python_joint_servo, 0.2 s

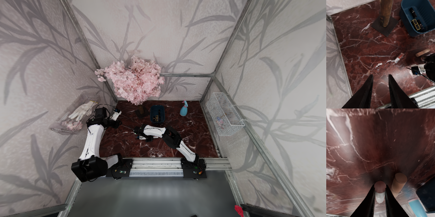R joints 65 134 107 -69 17 -28, 223 58 20, 21 -22 -95, 98 9 19, 21. L joints 16 67 65 -60 19 31, 275 326 212, 51 -18 -84, -34 -94 -1, 32. Camera -131 -36 899, 64 -2 -77, -1 -100 2
right.servo_j([1.140, 2.341, 1.868, -1.207, 0.289, -0.493])
right.gripper.move(0.021)
left.servo_j([0.282, 1.163, 1.133, -1.047, 0.324, 0.547])
left.gripper.move(0.032)

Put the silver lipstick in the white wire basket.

right.servo_j([1.138, 2.333, 1.871, -1.216, 0.289, -0.495])
right.gripper.move(0.014)
left.servo_j([0.224, 1.211, 1.065, -0.994, 0.347, 0.656])
left.gripper.move(0.033)
